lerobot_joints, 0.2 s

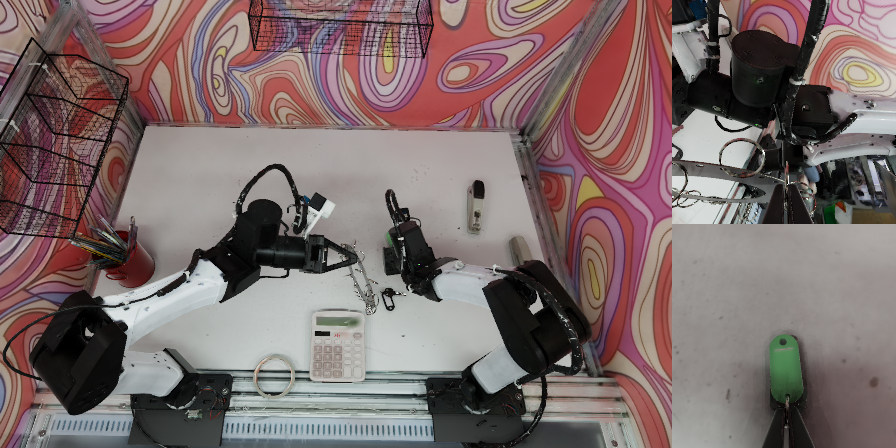R joints 30 92 34 9 13 15, 331 -160 25, 65 11 -75, 17 -99 0, 2. L joints -40 78 43 17 47 -53, 209 -35 227, 1 -98 -21, -37 -20 91, 2. Camera -123 -5 932, 50 0 -87, 1 -100 1
{"right_j1.pos": 30.2, "right_j2.pos": 92.0, "right_j3.pos": 33.8, "right_j4.pos": 8.7, "right_j5.pos": 13.1, "right_j6.pos": 14.8, "right_grip.pos": 2, "left_j1.pos": -39.8, "left_j2.pos": 78.0, "left_j3.pos": 43.0, "left_j4.pos": 16.9, "left_j5.pos": 47.3, "left_j6.pos": -53.3, "left_grip.pos": 2}

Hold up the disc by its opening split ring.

{"right_j1.pos": 30.5, "right_j2.pos": 92.3, "right_j3.pos": 33.2, "right_j4.pos": 9.2, "right_j5.pos": 13.4, "right_j6.pos": 15.3, "right_grip.pos": 0, "left_j1.pos": -39.8, "left_j2.pos": 78.0, "left_j3.pos": 43.0, "left_j4.pos": 16.9, "left_j5.pos": 47.3, "left_j6.pos": -53.3, "left_grip.pos": 0}
